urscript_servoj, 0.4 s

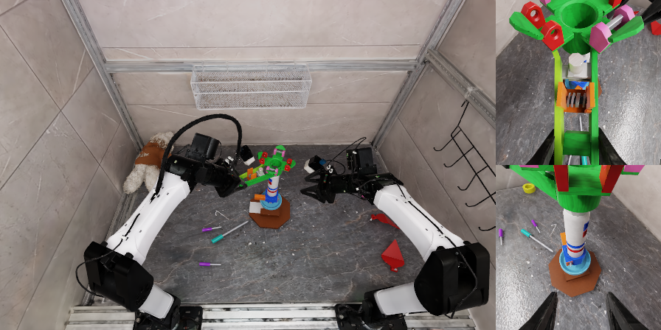R joints 11 83 67 -33 -42 -42, 346 -132 230, 36 75 -56, 92 -40 5, 49. L joints -22 88 88 -53 27 32, 331 86 273, 31 -63 -71, -89 -45 0, 35. Camera -122 67 897, 64 -1 -77, -1 -100 0
servoj([0.1879, 1.4547, 1.1631, -0.5844, -0.7363, -0.7354]) # right
rq_move(123) # right
servoj([-0.3895, 1.5293, 1.5289, -0.9252, 0.4738, 0.5517]) # left
rq_move(159) # left

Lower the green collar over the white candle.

servoj([0.2137, 1.4872, 1.1166, -0.4504, -0.7983, -0.6563]) # right
rq_move(121) # right
servoj([-0.3884, 1.5231, 1.5301, -0.9270, 0.4758, 0.5512]) # left
rq_move(195) # left
